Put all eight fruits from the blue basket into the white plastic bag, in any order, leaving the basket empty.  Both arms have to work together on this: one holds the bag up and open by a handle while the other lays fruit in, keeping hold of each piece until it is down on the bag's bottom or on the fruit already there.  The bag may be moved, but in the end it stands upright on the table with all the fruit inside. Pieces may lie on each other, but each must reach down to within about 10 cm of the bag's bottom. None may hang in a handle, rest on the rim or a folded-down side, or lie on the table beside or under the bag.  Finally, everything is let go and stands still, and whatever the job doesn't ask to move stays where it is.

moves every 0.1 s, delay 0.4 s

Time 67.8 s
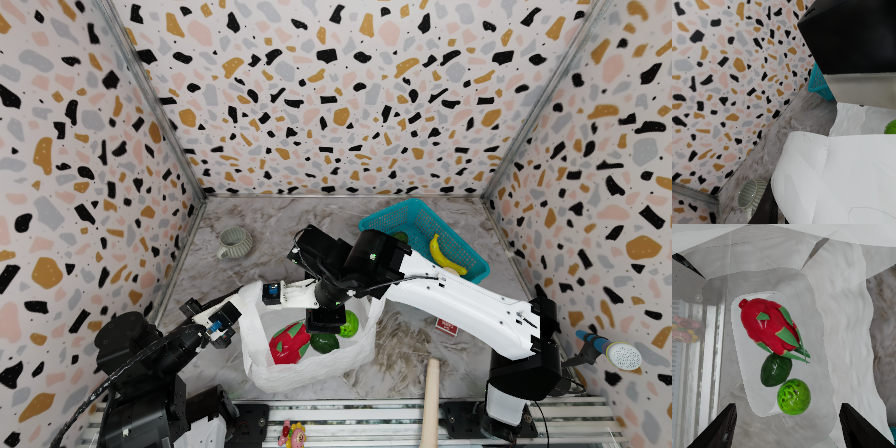C550 R491635310456590508493488599074 L460624315553517583563558448007

R503431541513515527500
R503428545514515529500
R504434546514514528500
R506438552514513527500
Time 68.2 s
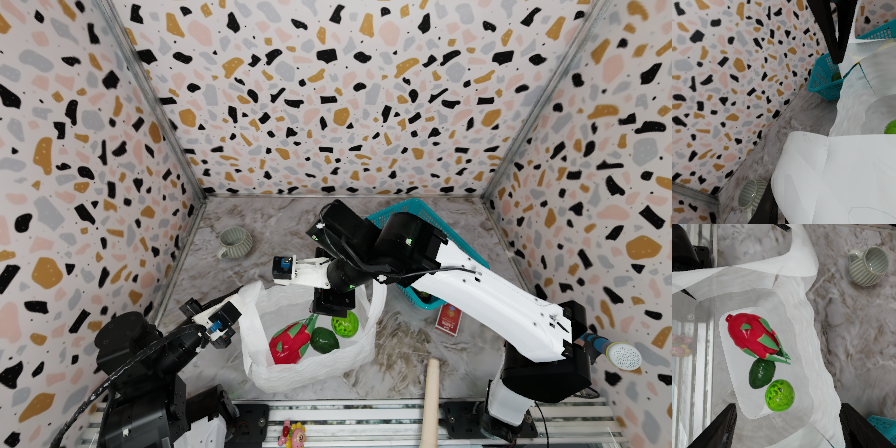C550 R494624317448583517505483598074 L460624315553517583562558448007

R509442553513513526500
R510448550513510523500
R511453547513507520500
R513455546513506518500
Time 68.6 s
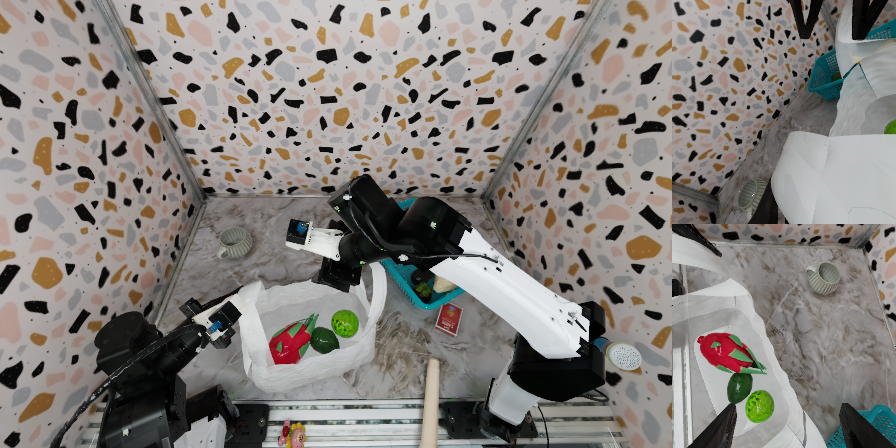C550 R497617330440575529521480596074 L460624315553517583562558448007

R515460545514504514500
R516468544514502511500
R516475543514500508500
R517483543514498504500
